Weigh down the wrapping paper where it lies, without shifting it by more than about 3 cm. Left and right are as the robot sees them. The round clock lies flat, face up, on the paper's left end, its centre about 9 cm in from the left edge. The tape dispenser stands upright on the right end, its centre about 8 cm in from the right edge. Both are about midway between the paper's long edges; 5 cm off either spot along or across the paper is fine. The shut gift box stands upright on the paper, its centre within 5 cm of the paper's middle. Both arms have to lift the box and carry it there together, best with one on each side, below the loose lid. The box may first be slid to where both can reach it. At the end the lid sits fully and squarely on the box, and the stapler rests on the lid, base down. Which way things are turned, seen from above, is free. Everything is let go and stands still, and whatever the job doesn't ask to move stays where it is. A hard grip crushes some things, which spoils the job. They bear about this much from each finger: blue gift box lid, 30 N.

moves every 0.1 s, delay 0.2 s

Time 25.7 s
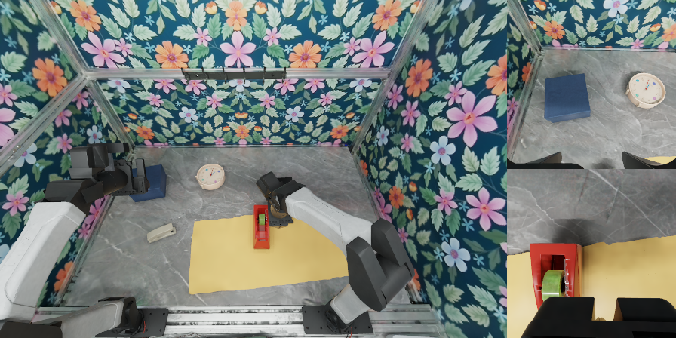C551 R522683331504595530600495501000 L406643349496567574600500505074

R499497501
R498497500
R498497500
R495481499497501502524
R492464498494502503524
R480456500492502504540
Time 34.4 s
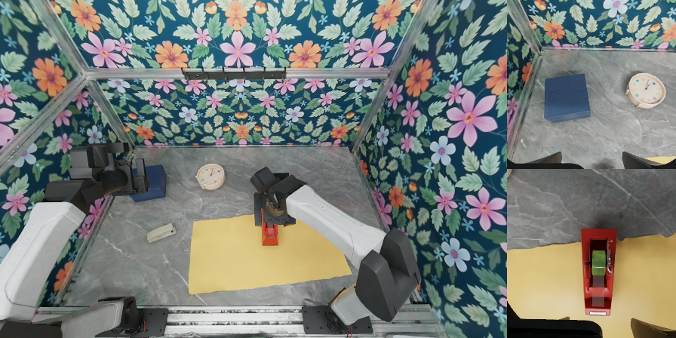C551 R515672327498595532600501503074 L406643349496567574600500505074

R502487501504502500500
R502488501504501500500
R501491500
R501496499
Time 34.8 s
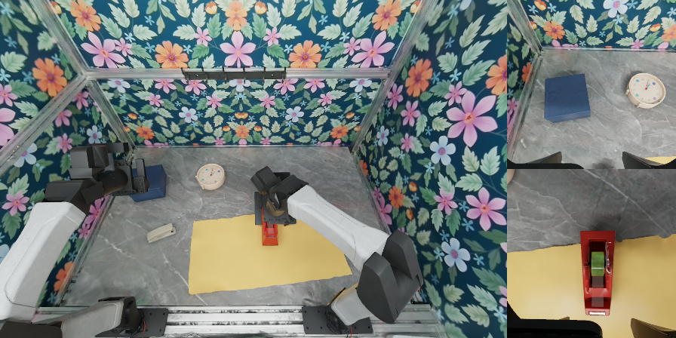C551 R515669328498594535600502502074 L406643349496567574600500505074

R501500498
R501502498
R500502499
R500501499
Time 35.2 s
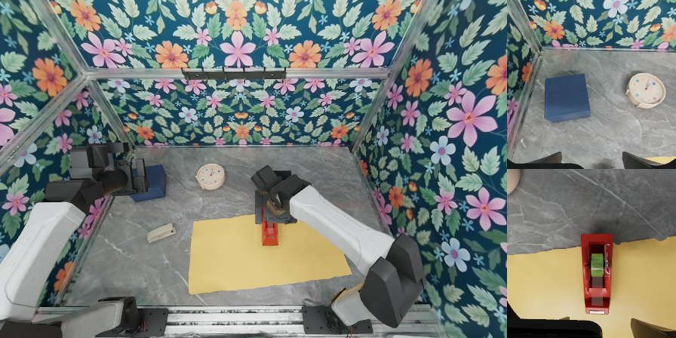C551 R515668328498593536600501502074 L406643349496567574600500505074

hold
R500516503498500499500
R500530508497501499500
R500544511496501498500
R499546511495501498500
R500550513496500499500
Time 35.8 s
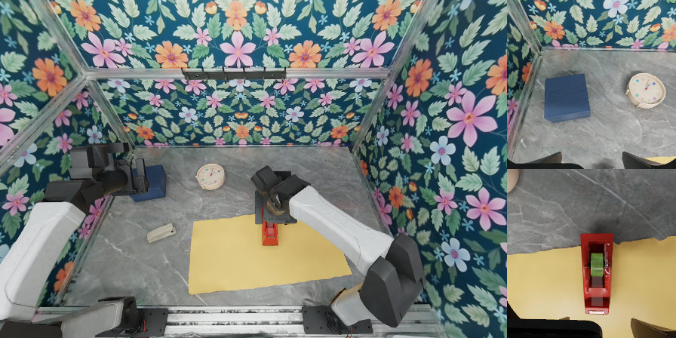C551 R515672328499594535600500502074 L406643349496567574600500505074

R500546516
R500546516499499502500
R499537513
R496532513500498502500
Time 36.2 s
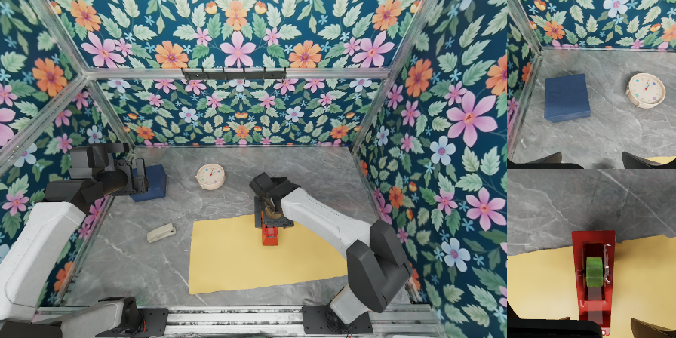C551 R516683330503595531600497500074 L406643349496567574600500505074

R495528513500498503500
R496529512500498503500
R498530510499498502500
R499527507
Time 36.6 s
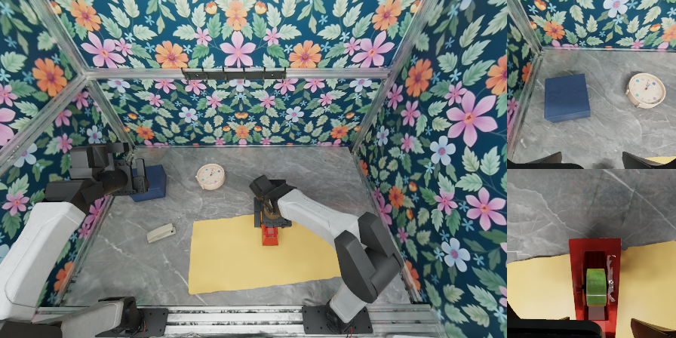C551 R515689334502594533600498500074 L406643349496567574600500505074

R499523506
R499521506499498502500
R500522506
R500523506499499501500
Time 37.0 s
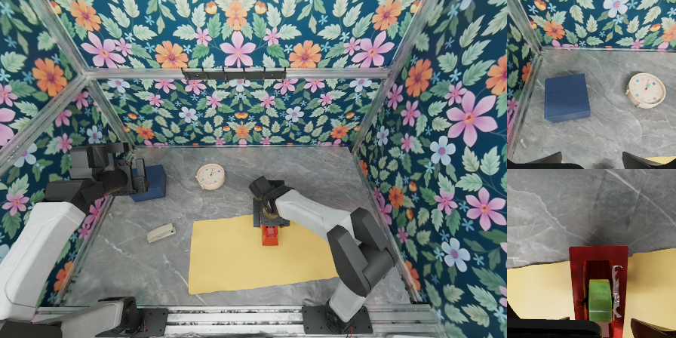C551 R514692336501594534600499500074 L406643349496567574600500505074

R500523505
R501521503
R501519501
R502517500498499501460
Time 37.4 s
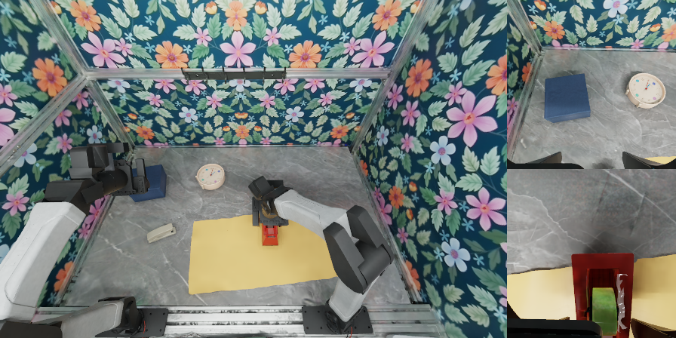C551 R513694337501594535600499500074 L406643349496567574600500505074

R502517500498499501460
R502517499498499501460
R501516499497499502460
R502516499498499501460
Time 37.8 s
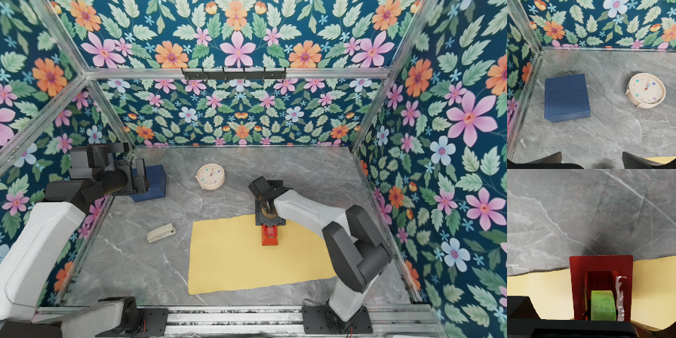C551 R513694338501593536600499500053 L406643349496567574600500505074

R502515499498499501460
R502515499
R502515499
R502515499
R502515499
R502515499
R502515499
R502515499
R502515499
R502515499
R502515499
R502515499
R502515499
R502515499
R502515498497498501490
R502515498496498502490
R501504498497498502490
R500494499497498501490
R500490498
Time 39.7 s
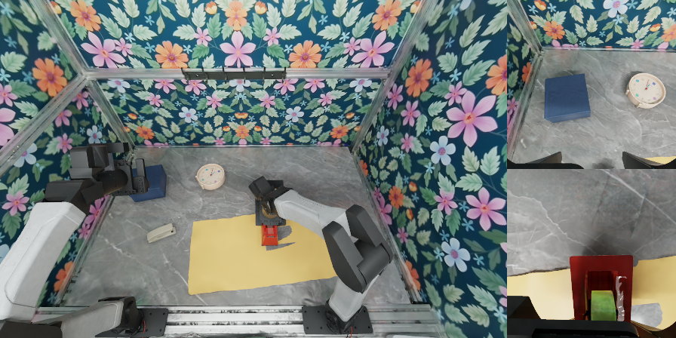C551 R513694338500594535600500500052 L406643349496567574600500505074

R500486498498499500490
R500486498
R500487499
R499488500
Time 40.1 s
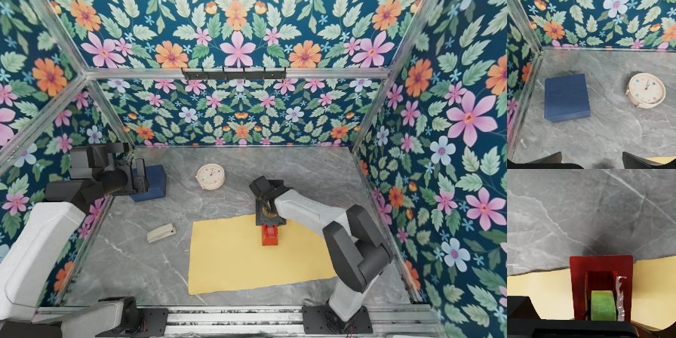C551 R514693337500594535600499501052 L406643349496567574600500505074

R498488500
R498488501
R498488501
R498489502
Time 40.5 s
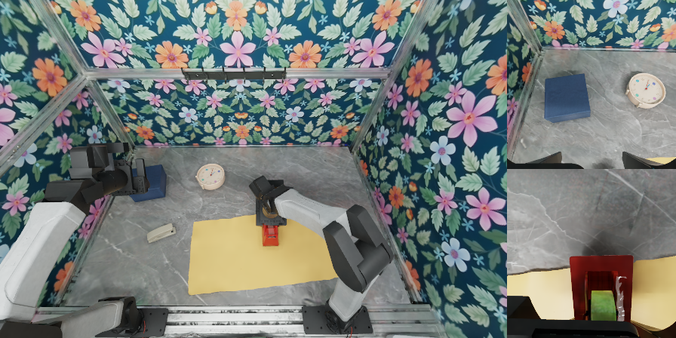C551 R514693337501594533600499501052 L406643349496567574600500505074

R497491504
R498493505
R498495504
R499496503
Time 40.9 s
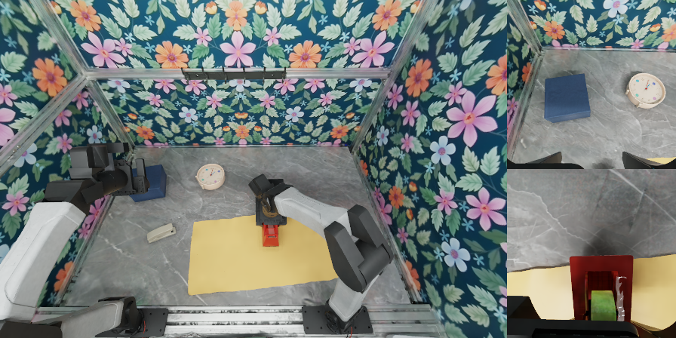C551 R514691336501595532600499501052 L406643349496567574600500505074

R499497503
R499497503
R499497503
R499497503
R499497503
R499497502
R498497502
R498497502
R499498502
R499499502
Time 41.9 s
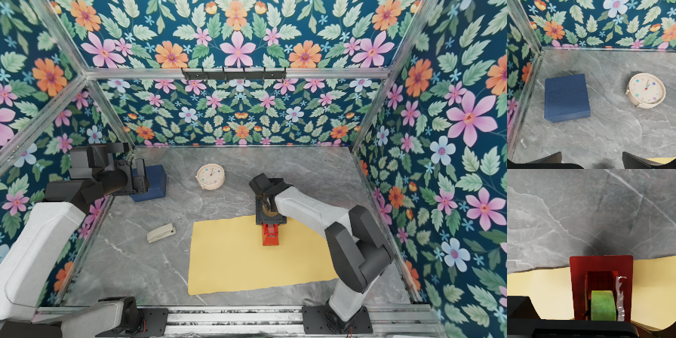C551 R514691337500595532600499501052 L406643349496567574600500505074

hold
hold
hold
hold
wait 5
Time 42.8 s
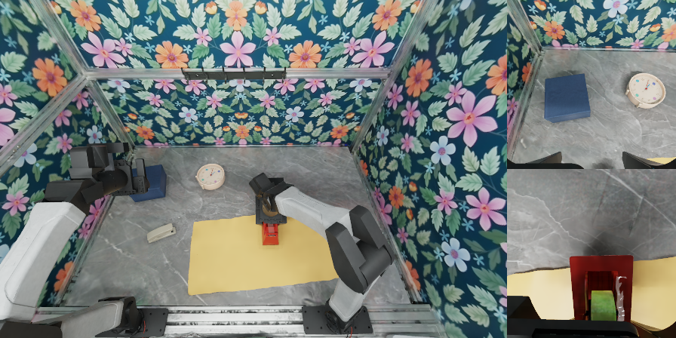C551 R513690337500594533600500501052 L406643349496567574600500505074

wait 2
R513500493
R527500487499498500490
R527502486
R536506484498498499490
R540511484499496498490
R532513484498496498490
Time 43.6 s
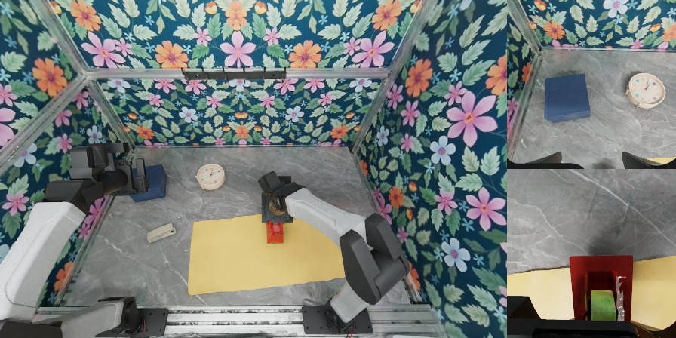C551 R520687338497593537600503501052 L406643349496567574600500505074

R534512483497496498490
R534511485497495498490
R533513482497495498490
R538513480496495497490
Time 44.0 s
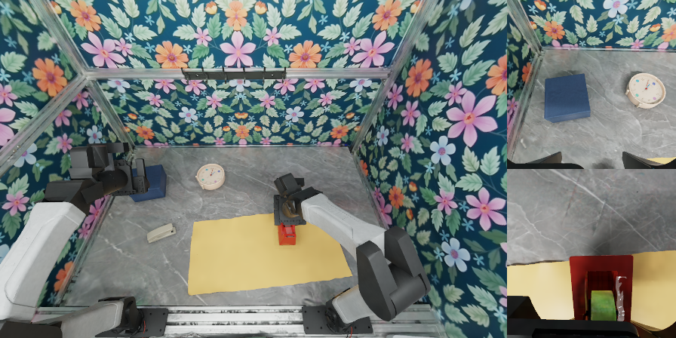C551 R532687335496592538600503503052 L406643349496567574600500505074

R539514479496495497490
R534514481496495498490
R535514479496494498490
R535514478495493498490
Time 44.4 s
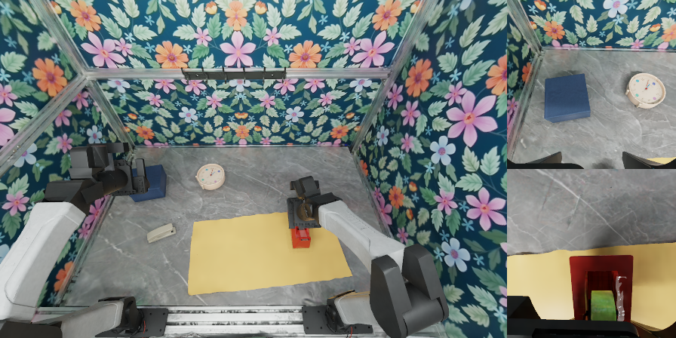C551 R544687332498592539600501503052 L406643349496567574600500505074

R532514477494493499490
R534515475493494499490
R534516470491493499490
R530517468490493499490
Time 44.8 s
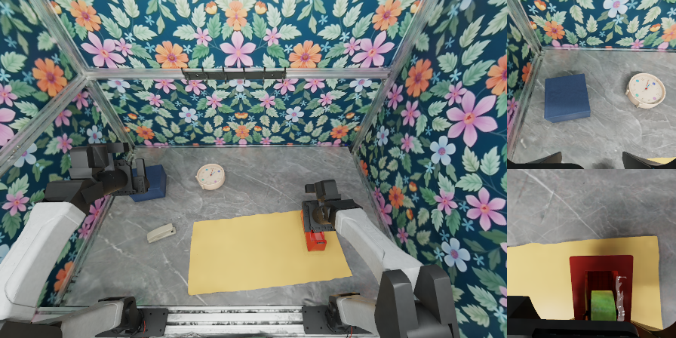C551 R556686330498592540600500505052 L406643349496567574600500505074

R522528472490493500490
R514539478491493501490
R505542478492494502490
R500538480494495501490
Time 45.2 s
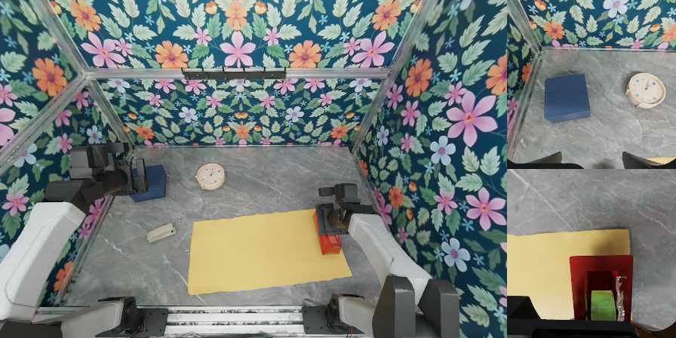C551 R566688326499592539600499507052 L406643349496567574600500505074

R497528486496496501490
R496521490496497502490
R496517491496498502522
R496517490496498502523
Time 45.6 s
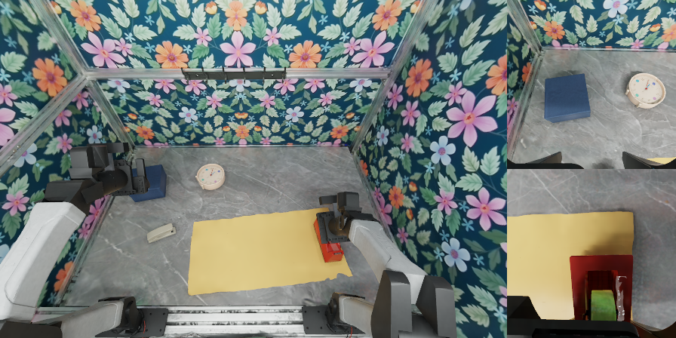C551 R567694323498593537600498509052 L406643349496567574600500505074

R496517490496498502522
R496518486494499502500
R496518482492499502500
R497515483492500501500
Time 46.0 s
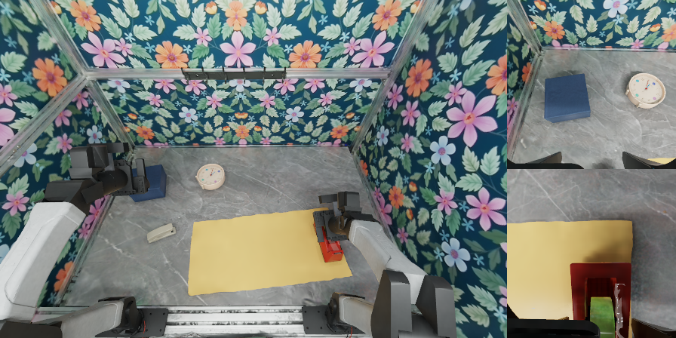C551 R567694325497591541599498511075 L406643349496567574600500505074

R498510489494500501500
R499506492495500500500
R499503495497500500500
R500483491
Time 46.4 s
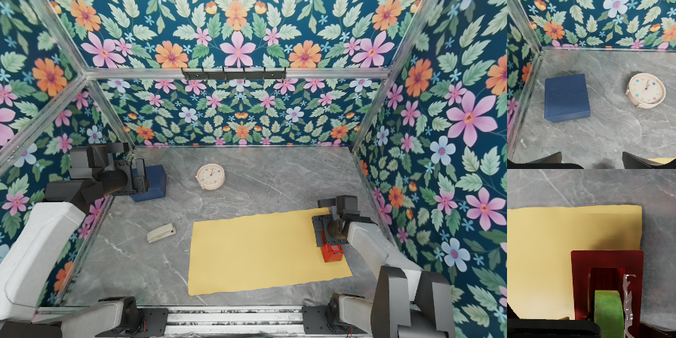C551 R566697322496593536599500511074 L406643349496567574600500505074

R501464487
R501450485
R502442488
R500443489
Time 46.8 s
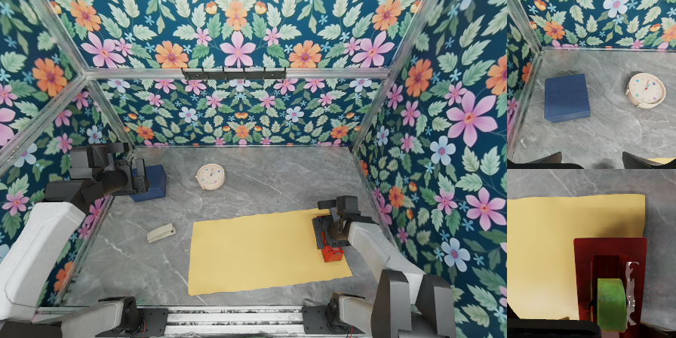C551 R566689319496594535599500511074 L406643349496567574600500505074

R497447485497500500500
R493448494495500500500
R490446503496500500500
R492462503497501500500
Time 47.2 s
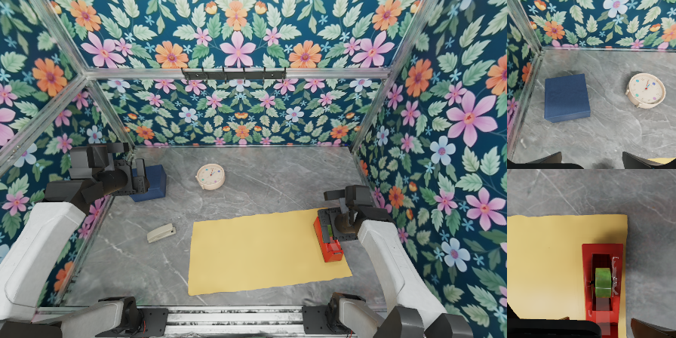C551 R567675319496593536599500511074 L406643349496567574600500505074

R494481497496502500500
R498496489494503499500
R499498490495502499500
R499496495497502499500
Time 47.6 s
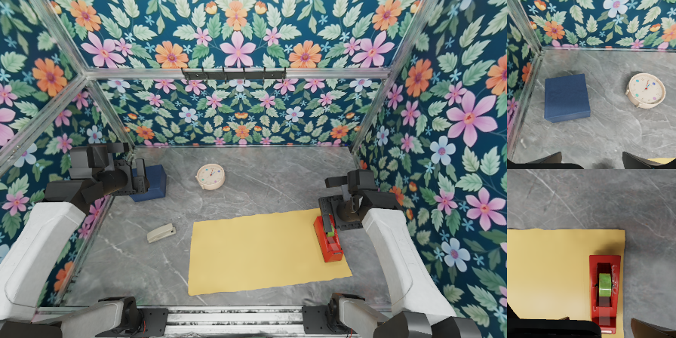C551 R565667321495593536599501512074 L406643349496567574600500505074

R500495497
R500495499
R501495501
R501496502
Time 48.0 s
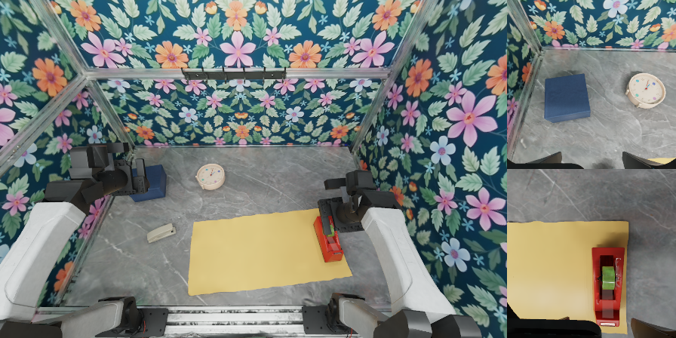C551 R564667320495594533599502512074 L406643349496567574600500505074

R501498501
hold
hold
hold
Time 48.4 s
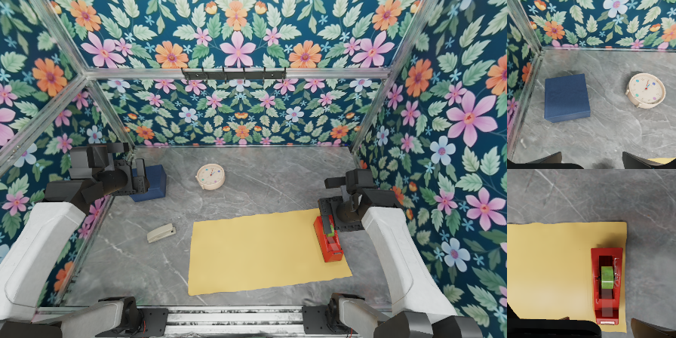C551 R564666320496594533599501511074 L406643349496567574600500505074

R490501511504495500495 L504508509500506501500
R479503522507490500495 L508516519500513502500
R474504529509487500500 L510522524500516502500
R472504537513486501496 L511527528499519503494
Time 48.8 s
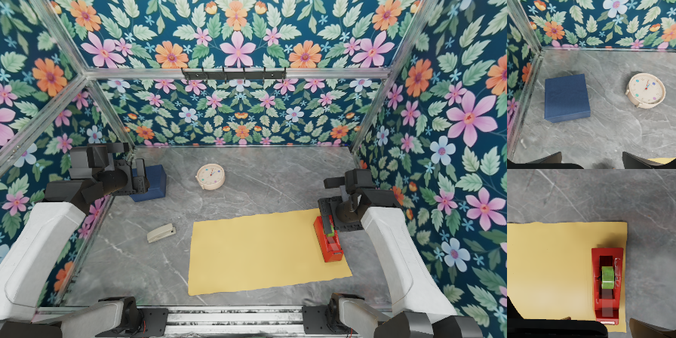C551 R562666321495594533599500515067 L406643350498566575600501502074

R471503542515486501495 L511529528499520503494
R472503541515486501500 L510524526501519503500
R470503541514485502496 L510519528503519503500
R469502542515483502493 L510515530504520503500
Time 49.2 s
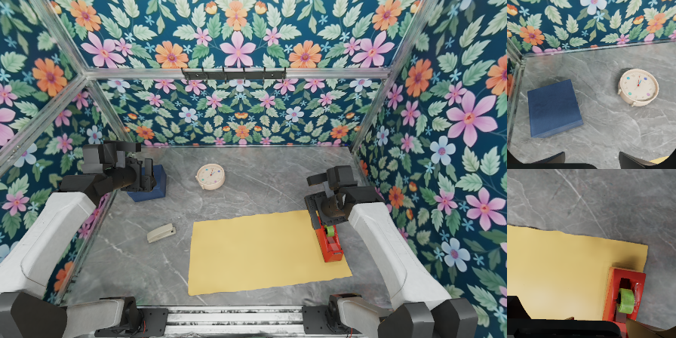C551 R551668330488591540595498531062 L410651358510567573599503483069

R470501540515483502500 L509512530504519503500
R467499541516482502496 L510513531504520504495
R464497542516481503495 L510511533505520504495
R465497540515481503500 L510508532506519503500
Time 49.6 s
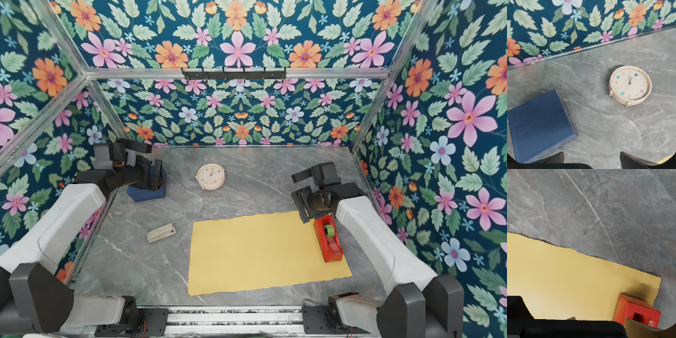C551 R543670339483587546590494544053 L413657365521568570594505466063

R463495542516481504496 L511510531506520503500
R461492544517480504494 L511512531505520503500
R462491542517480505500 L511511530505519503500
R460491542517479505496 L512515528504520503495
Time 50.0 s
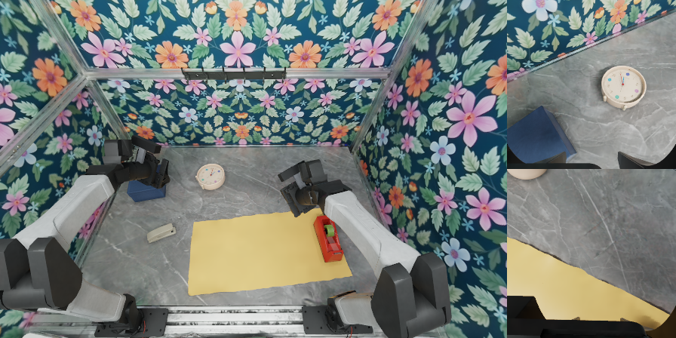C551 R535672346476584549583491555047 L416661371531567567588508452063

R459492542517479504494 L514518525502521503495
R461491539516480504500 L514518522501520503500
R460492539517479504496 L516520522501521503500
R460492539517479504495 L517522520500523503500
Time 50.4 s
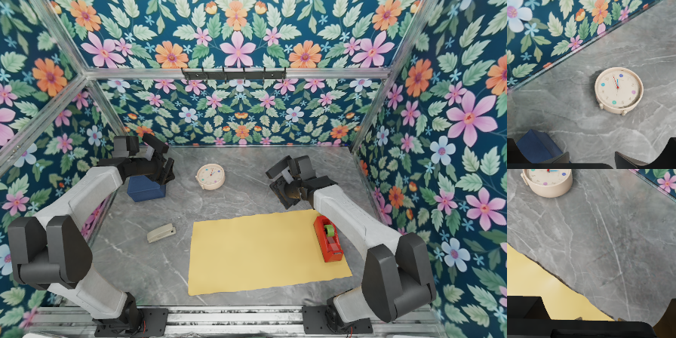C551 R525673356466578552573486567045 L418666379540567563578511438058

R463492536516481503500 L517522516499521502500
R461492537516480503496 L518525514498522502495
R460491537517479503494 L518527512498522502495
R463491535516480503500 L517525511498520502500
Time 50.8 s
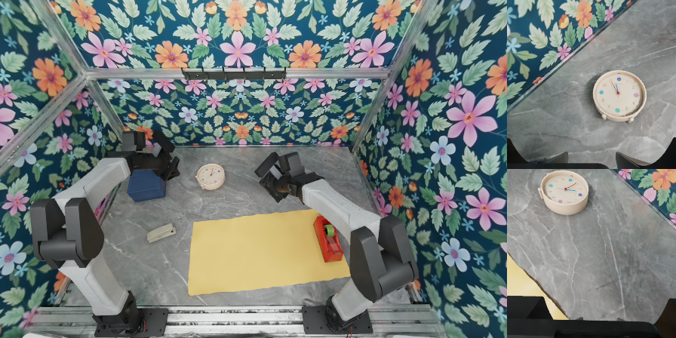C551 R516674365458573553562480576033 L421670387548567556566514426056

R462492535516480503496 L517528508498521501500
R460492535516479503494 L517531505498522500500
R463492533515480503500 L516530504498520499500
R461493532515479503496 L514533501499520498500
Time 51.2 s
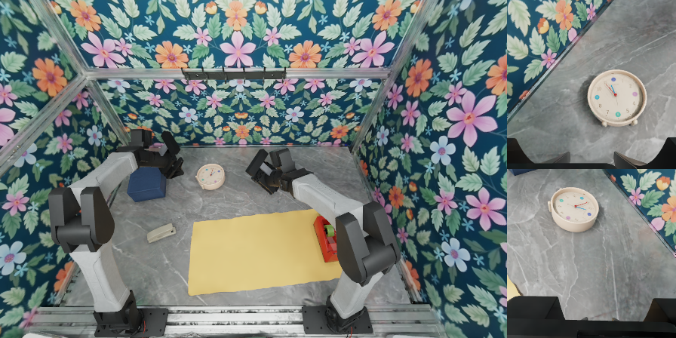C551 R507674374449568553549472583028 L424676392556567548551517416053

R460493533516478503494 L512534499500520498500
R463493530515480503500 L509530498500518498500
R462494530515479502496 L510532498501519497500
R461495530515479502495 L512533498502520497500
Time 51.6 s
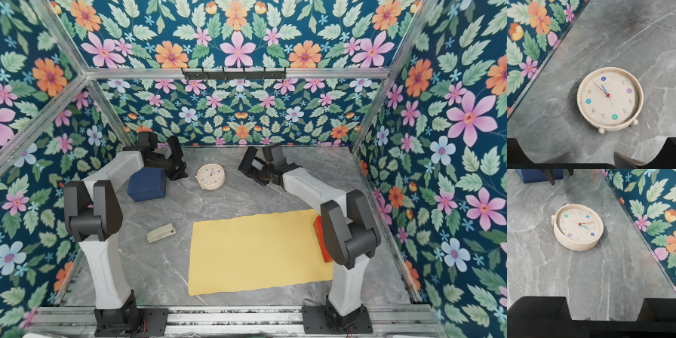C551 R496675384439562550534463587021 L428684394565566537535518408053

R463494528515480502500 L511531498501519497500
R463500525513479502496 L507524496500513498500
R461505524512477501494 L504515495499508498500
R468504519510480501500 L503508495499505498500
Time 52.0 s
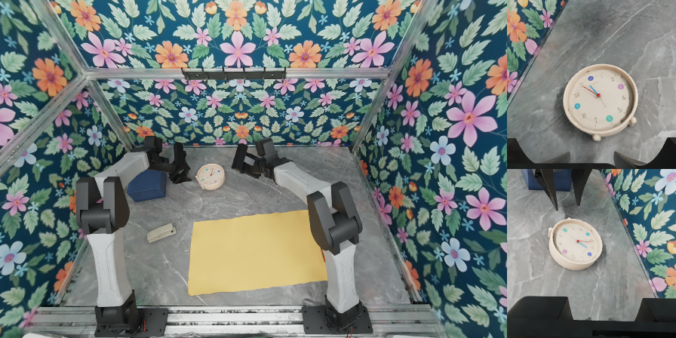C551 R488675392433557547522456587013 L430691395571564529521520404053

R470510516511479501500 L502508496498503498500
R471514514512477502500 L501508496498502498500
R474524512512476504500 L501508496497502499500
R480531507511477504500 L500508497497501499500
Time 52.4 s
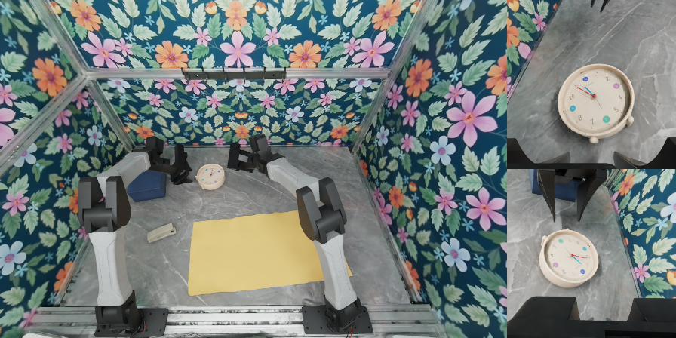C551 R478678401424551539507446584014 L431691394572563528519521404053

R486527503509481504500 L499508498
R487518502509483505500 L499506498
R489508504510486506500 L498502499
R491502506510488506500
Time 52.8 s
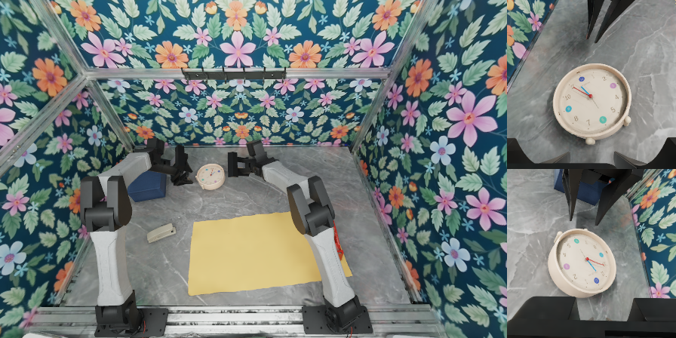C551 R473689399418551528494445584014 L431693393573563525518518403053

R493501507510490506500
R495502506508491505500
R497504506507492505500
R498505506507493505500
